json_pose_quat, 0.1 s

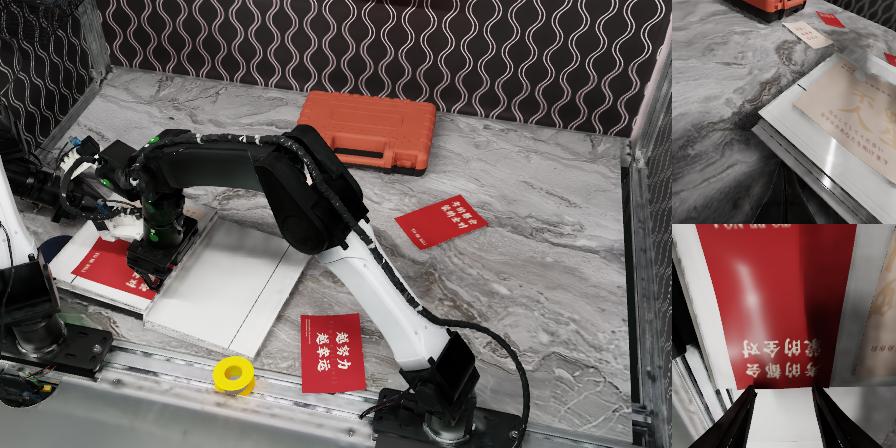R 142 165 63, 2 17 -99, 99 -12 0, 56. L 292 344 24, 33 -76 -57, -84 -51 20, 0. Camera -569 -286 938, 70 17 -70, 23 -97 0
{"right": {"position": [0.142, 0.165, 0.063], "rotation": [0.056, -0.746, -0.660, -0.065], "gripper": 0.056}, "left": {"position": [0.292, 0.344, 0.024], "rotation": [0.300, 0.793, -0.394, 0.356], "gripper": 0.000}}

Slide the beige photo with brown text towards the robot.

{"right": {"position": [0.140, 0.160, 0.056], "rotation": [0.050, -0.747, -0.661, -0.052]}, "left": {"position": [0.293, 0.344, 0.024], "rotation": [0.299, 0.793, -0.394, 0.356]}}
